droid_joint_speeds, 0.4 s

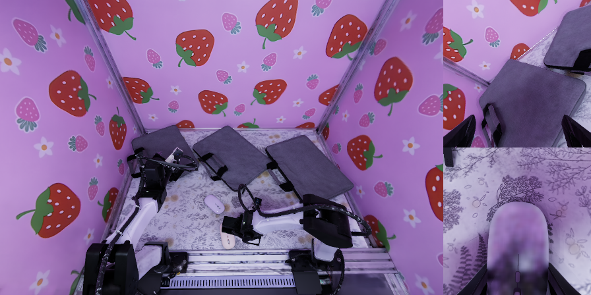R joints 74 103 53 -43 30 97, 155 -67 14, 47 -19 -87, -37 -93 0, 58. L joints -2 64 33 10 -2 40, 373 296 203, 93 -1 -36, -24 -77 -60, 92. Camera -123 63 879, 64 0 -77, -1 -100 -1

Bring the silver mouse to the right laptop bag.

[0.00, -0.15, 0.13, -0.29, -0.01, 0.00, 0.45, 0.00, 0.00, 0.00, 0.00, 0.00, 0.00, 0.00]
